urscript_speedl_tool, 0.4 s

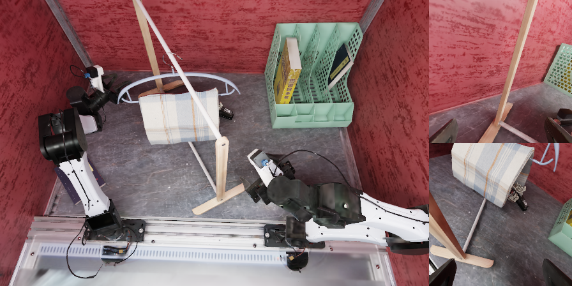R 117 652 275, -45 51 74, 76 -22 61, 91. L -364 755 692, 61 -3 79, 77 -21 -60, 91. Camera 941, 0 88 48, 100 0 0

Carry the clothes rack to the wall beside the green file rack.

speedl(in_tool([0.067, -0.071, -0.050, 0.32, 0.28, 0.02]), a=5) # right
rq_move(0) # right
speedl(in_tool([0.014, 0.020, 0.125, -0.27, 0.09, 0.11]), a=5) # left
rq_move(0) # left
